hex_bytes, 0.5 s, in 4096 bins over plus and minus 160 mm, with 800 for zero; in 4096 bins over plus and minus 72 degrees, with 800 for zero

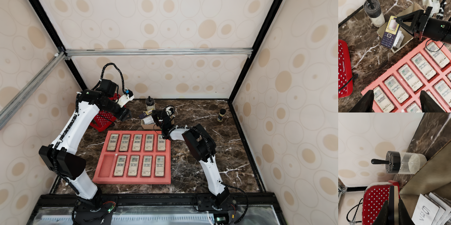R -97 766 644, -44 25 86, 25 96 -15, 14. L -230 617 507, 30 88 38, 78 0 -63, 64. Camera 885, 0 77 64, 100 0 0

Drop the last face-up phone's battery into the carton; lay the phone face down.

8008007FF8217E7AA0FFF80080080080080080051A
